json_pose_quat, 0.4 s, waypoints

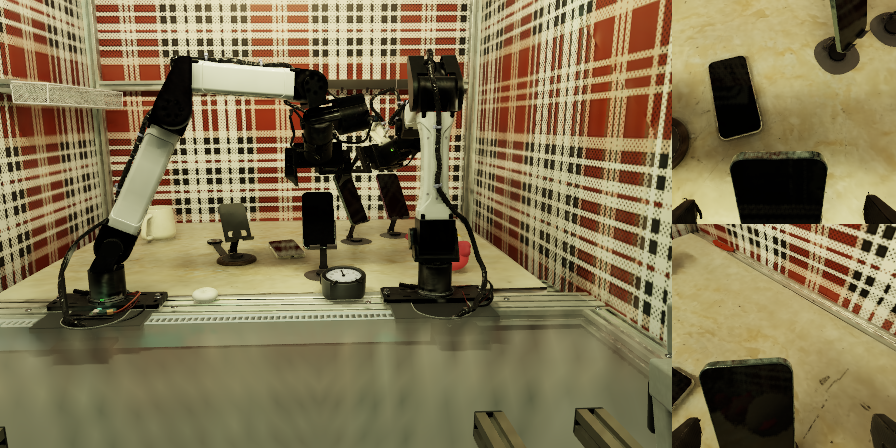R 460 -214 205, 65 63 -43, 70 -72 0, 89. L 207 -87 202, 70 1 -72, 3 -100 1, 89. Camera -896 -86 338, 98 -4 -21, -4 -100 -1
{"right": {"position": [0.460, -0.214, 0.205], "rotation": [0.199, -0.783, -0.319, -0.496], "gripper": 0.089}, "left": {"position": [0.207, -0.087, 0.202], "rotation": [0.001, -0.927, -0.016, -0.375], "gripper": 0.089}}

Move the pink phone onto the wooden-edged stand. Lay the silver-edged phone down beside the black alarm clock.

{"right": {"position": [0.472, -0.278, 0.195], "rotation": [0.138, -0.855, -0.218, -0.451]}, "left": {"position": [0.261, -0.059, 0.199], "rotation": [0.002, -0.958, -0.045, -0.283]}}
